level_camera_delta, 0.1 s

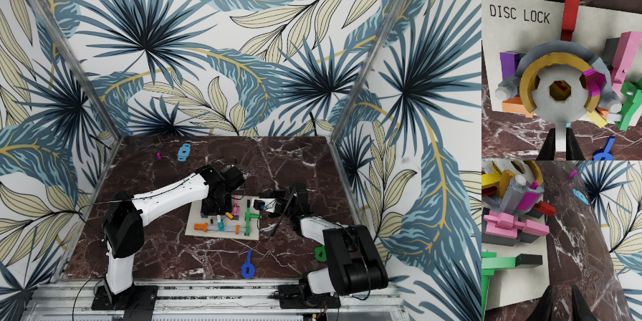R 87 794 442, -70 43 57, 17 -68 72, 20. L -74 785 369, -1 100 7, 100 0 8, 10. Camera 890, 1 79 62, 100 -1 0

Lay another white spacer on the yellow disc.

R500500500500500500501 L504506500509498500490
